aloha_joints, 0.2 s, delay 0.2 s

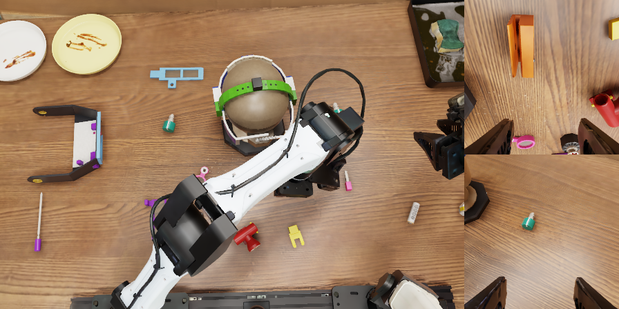R joints -35 70 60 -51 -43 -49, 296 -319 221, 69 34 -64, 43 -90 -1, 47. L joints -53 127 113 -88 -5 36, 242 -52 107, -4 21 -98, -100 3 5, 46. Camera 36 34 888, 33 1 -94, -3 -100 -3
[-0.932, 2.217, 1.978, -1.532, -0.095, 0.633, 0.49, -0.616, 1.224, 1.047, -0.896, -0.750, -0.851, 0.50]

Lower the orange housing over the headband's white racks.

[-0.961, 2.352, 2.111, -1.540, -0.154, 0.607, 0.48, -0.617, 1.224, 1.048, -0.897, -0.750, -0.851, 0.50]
